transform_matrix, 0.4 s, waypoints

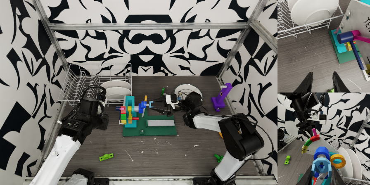R 308 -9 254, -1 100 7, 96 -2 29, 30. L 262 233 212, 62 -17 -77, -26 -97 0, 33. Camera -125 73 887, 63 -2 -78, -1 -100 1
right matrix: -0.292 0.956 -0.006 0.308 -0.072 -0.015 0.997 -0.009 0.954 0.292 0.074 0.254; gripper: 0.030
left matrix: 0.742 -0.261 0.617 0.262 -0.198 -0.965 -0.169 0.233 0.640 0.003 -0.768 0.212; gripper: 0.033

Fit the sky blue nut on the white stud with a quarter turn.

right matrix: -0.285 0.959 -0.011 0.308 -0.073 -0.011 0.997 0.001 0.956 0.285 0.073 0.253; gripper: 0.018
left matrix: 0.736 -0.258 0.626 0.262 -0.193 -0.966 -0.171 0.233 0.648 0.005 -0.761 0.212
